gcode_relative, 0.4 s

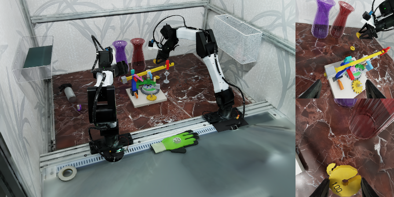R 512 -119 119, 30 44 -85, 89 -45 8, 47. L 288 175 231, 74 -55 -38, -41 -82 39, 66. Camera -805 397 861, 76 -26 -60, -32 -95 0

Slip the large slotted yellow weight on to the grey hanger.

T1 G91 G1 X-14.2 Y32.8 Z33.8 A9.2 B-5.0 C-1.1 S1.9
T2 G91 G1 X8.6 Y-18.9 Z9.4 A-9.7 B2.9 C3.3 S67.3
